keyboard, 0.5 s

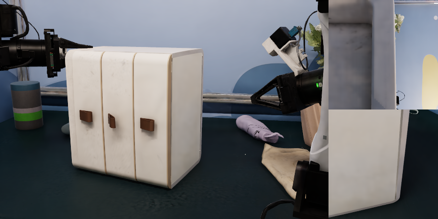R 181 138 642, -73 32 61, 65 3 76, 0. L -175 57 775, 95 1 32, 0 -100 1, 15. Camera 314, 0 24 97, 100 0 0

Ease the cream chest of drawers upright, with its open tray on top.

L> a34 r43 s8 i6 q7 j8 x15
